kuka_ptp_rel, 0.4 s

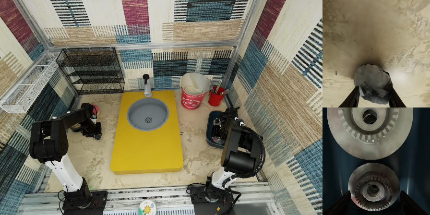R joints -22 89 51 -35 0 -2, 290 -423 42, 25 -11 -96, -36 -93 1, 73. L joints 4 106 68 -45 1 -9, 351 325 26, 10 0 -99, 23 -97 2, 41. Camera -147 -75 853, 64 -1 -77, -4 -100 -2

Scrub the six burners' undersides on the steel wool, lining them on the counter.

R: PTP_REL {A1 0.03, A2 0.01, A3 0.00, A4 0.06, A5 0.42, A6 0.09}
R: GRIP(71.8)
L: PTP_REL {A1 0.38, A2 -1.16, A3 -4.65, A4 3.77, A5 0.30, A6 0.42}
L: GRIP(74.0)
